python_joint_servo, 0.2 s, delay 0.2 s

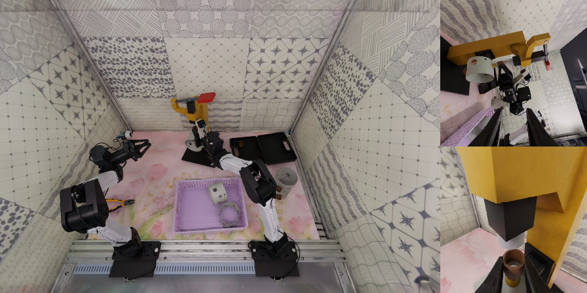R joints 35 124 89 34 0 0, 529 66 239, 82 58 -3, 58 -82 -1, 26. L joints 20 94 49 57 76 -90, 399 284 280, 56 -82 7, -19 -5 98, 32. Camera -118 -60 895, 63 -1 -78, 0 -100 1
right.servo_j([0.616, 2.160, 1.551, 0.595, -0.007, -0.005])
right.gripper.move(0.026)
left.servo_j([0.358, 1.633, 0.855, 0.995, 1.330, -1.576])
left.gripper.move(0.032)

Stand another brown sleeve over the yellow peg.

right.servo_j([0.619, 2.174, 1.549, 0.593, -0.007, -0.007])
right.gripper.move(0.000)
